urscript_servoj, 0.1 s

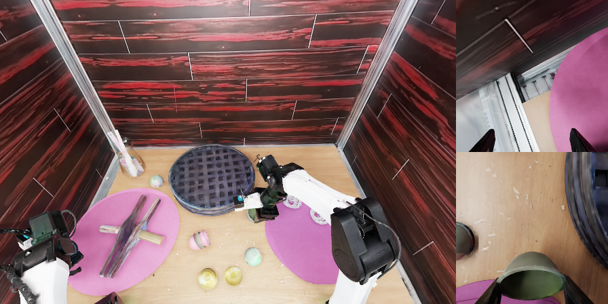R joints 23 104 79 -55 -21 -75, 313 -98 92, 0 38 -92, 98 17 7, 58. L joints 35 47 44 -61 -32 -18, 98 481 160, 0 65 -76, 87 -37 -31, 69. Camera -75 -27 796, 70 3 -71, 2 -100 -3
servoj([0.4089, 1.8211, 1.3745, -0.9564, -0.3607, -1.3077]) # right
rq_move(99) # right
servoj([0.6106, 0.8265, 0.7646, -1.0626, -0.5584, -0.3224]) # left
rq_move(66) # left

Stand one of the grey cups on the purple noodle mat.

servoj([0.3811, 1.8861, 1.5243, -1.1963, 0.1549, -1.4055]) # right
rq_move(103) # right
rq_move(65) # left
